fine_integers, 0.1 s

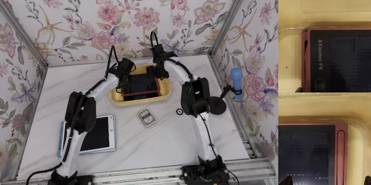R 534 -144 65, 33 13 -94, 4 -99 -12, 76. L 513 38 50, 49 -4 -87, 4 -100 7, 50. Camera -84 -14 847, 55 -3 -84, -8 -100 -2
53422,-14428,6542,-29717,-283,-5082,7647,51299,3791,4962,29817,911,7702,4952

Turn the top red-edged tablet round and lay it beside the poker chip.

53333,-14422,6325,-29764,-280,-5009,7748,51213,3885,3374,29852,841,7671,5031
